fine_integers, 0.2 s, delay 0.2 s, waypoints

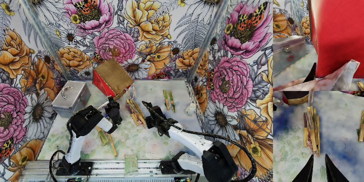R 272 -149 109, 59 26 -76, 38 -92 -2, 29. L 416 141 132, 89 45 3, 45 -89 -5, 9. Camera -134 -59 878, 65 -1 -76, -1 -100 0
27164,-14902,10915,-27639,-5372,-10078,2899,41580,14063,13168,-19225,-4025,-19569,939

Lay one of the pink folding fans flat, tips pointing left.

25381,-13481,10715,-27522,-5665,-10468,2860,41733,13825,13878,-19236,-4492,-20116,0
